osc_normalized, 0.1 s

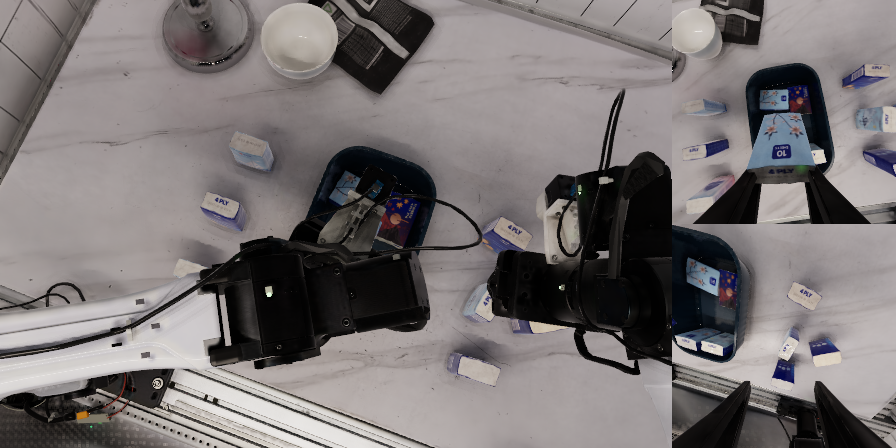R 265 -183 180, 8 14 -99, 21 -97 -12, 64. L 245 24 174, 51 -4 -86, -16 -99 -5, 41. Camera 145 0 751, 20 7 -98, 34 -94 0

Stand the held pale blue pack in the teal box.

[0.000, 0.000, 0.000, -0.001, 0.007, -0.006, -0.44, -0.014, 0.015, 0.000, -0.005, 0.106, 0.029, 0.22]
